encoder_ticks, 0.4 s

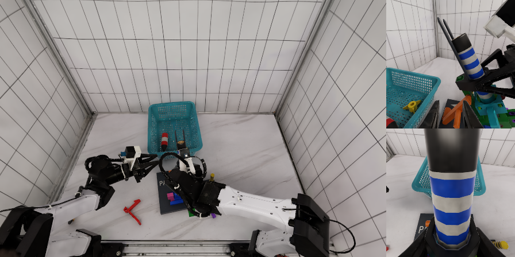R joints 65 78 54 -18 45 32, 257 -29 209, 86 19 -48, 21 -98 0, 54. L joints -18 72 22 49 47 0, 279 84 226, 42 -91 -1, -91 -42 1, 27. Camera -123 -60 886, 65 0 -76, 0 -100 0
2792,2932,2664,1843,2555,2417,54,1844,2866,2303,2606,2586,2053,27

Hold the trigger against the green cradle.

2795,2932,2669,1829,2552,2419,67,1752,2675,2245,2404,2476,2130,26
